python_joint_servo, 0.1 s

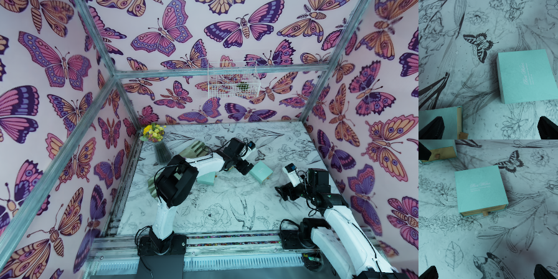R joints -4 37 20 -32 -20 -22, 216 -263 103, 63 30 -72, 43 -90 0, 94. L joints -46 115 79 -10 8 9, 352 -97 103, 37 -59 -72, -85 -52 0, 94. Camera -148 90 872, 65 0 -76, -3 -100 -2
right.servo_j([-0.078, 0.651, 0.356, -0.563, -0.354, -0.390])
right.gripper.move(0.094)
left.servo_j([-0.797, 2.009, 1.384, -0.180, 0.147, 0.161])
left.gripper.move(0.094)

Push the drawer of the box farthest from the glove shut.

finish()
